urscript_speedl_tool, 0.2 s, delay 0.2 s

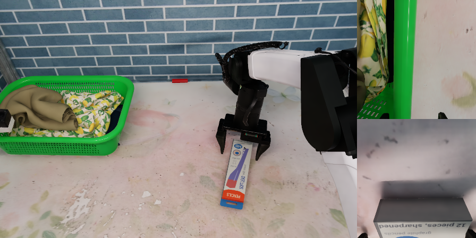R 136 556 479, -7 98 -19, 96 2 -28, 82. L -453 464 454, 22 93 29, 1 29 -96, 42. Camera 571, -2 67 74, 100 4 0

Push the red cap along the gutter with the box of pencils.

speedl(in_tool([-0.062, -0.004, -0.017, 0.04, 0.65, 0.04]), a=5) # right
rq_move(27) # right
speedl(in_tool([0.107, 0.052, 0.013, -0.13, 0.29, 0.01]), a=5) # left
rq_move(115) # left
